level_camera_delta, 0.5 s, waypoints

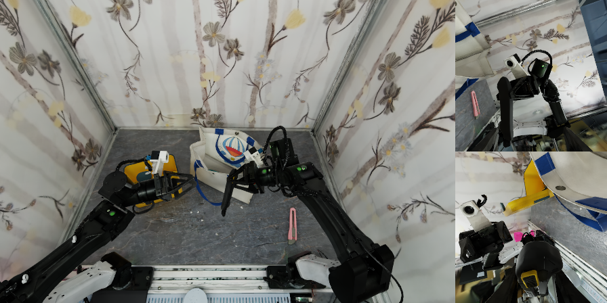R 31 600 356, -90 43 6, 43 90 0, 37. L -99 546 323, 97 -7 25, 1 -95 -31, 75. Camera 891, 2 78 63, 100 -2 0

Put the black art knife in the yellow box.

R428412518535465541463 L500488498506499497501
